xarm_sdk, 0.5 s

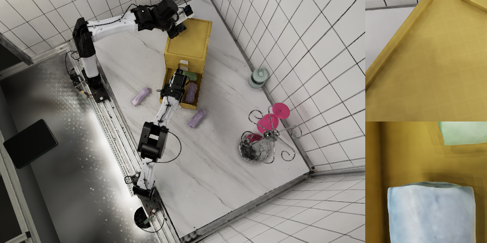R 328 90 33, 6 47 -88, 75 -61 -27, 32. L 486 265 236, 69 -6 -73, -8 -100 0, 0. Camera 163 -364 1391, 10 20 -97, 89 -45 0
right.set_servo_cartesian([328.0, 90.1, 33.5, -162.9, -22.8, 44.1])
right.set_gripper_position(290)
left.set_servo_cartesian([486.4, 264.9, 236.1, -179.8, -43.4, -4.9])
left.set_gripper_position(0)

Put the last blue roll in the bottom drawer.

right.set_servo_cartesian([328.7, 90.9, 33.9, -162.9, -23.1, 44.1])
right.set_gripper_position(433)
left.set_servo_cartesian([482.7, 264.6, 227.4, -179.4, -41.5, -5.2])
